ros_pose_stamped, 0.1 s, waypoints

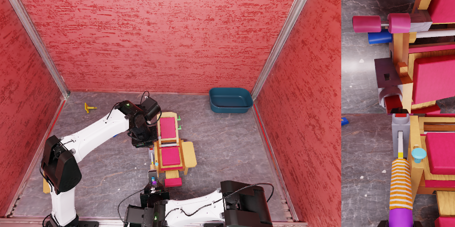R 155 -6 97, 86 12 -49, 14 -99 1, 20. L 296 14 147, 3 -25 -97, 12 -96 25, 0. Camera -117 -55 872, 63 -1 -78, 1 -100 2
right_pose: {position: {x: 0.1553, y: -0.0055, z: 0.0966}, orientation: {x: -0.861, y: -0.064, z: -0.503, w: 0.032}}
right_gripper: {position: 0.0196}
left_pose: {position: {x: 0.2961, y: 0.0139, z: 0.1465}, orientation: {x: 0.990, y: 0.064, z: 0.009, w: 0.127}}
left_gripper: {position: 0.0000}

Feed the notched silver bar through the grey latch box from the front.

right_pose: {position: {x: 0.1582, y: -0.0045, z: 0.0967}, orientation: {x: -0.863, y: -0.055, z: -0.502, w: 0.030}}
right_gripper: {position: 0.0079}
left_pose: {position: {x: 0.2941, y: 0.0149, z: 0.1446}, orientation: {x: 0.990, y: 0.063, z: 0.007, w: 0.123}}
